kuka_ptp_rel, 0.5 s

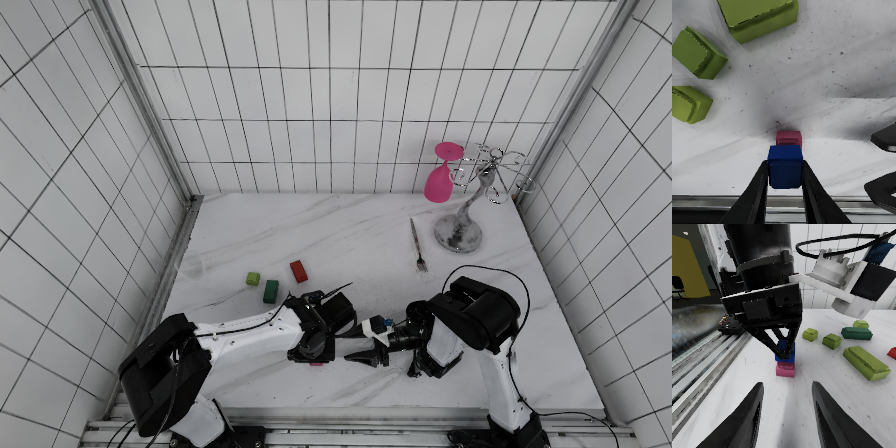R joints 35 126 28 86 -60 -9, 200 22 59, -12 99 -10, 99 12 -1, 50. L joints -52 89 52 -48 -8 -52, 185 106 55, 15 1 -99, 0 -100 -1, 30. Camera -119 47 893, 64 1 -76, 1 -100 0

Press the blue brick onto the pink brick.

R: GRIP(49.7)
L: PTP_REL {A1 -0.24, A2 0.13, A3 -0.24, A4 0.35, A5 -0.02, A6 -0.22}
L: GRIP(0.0)
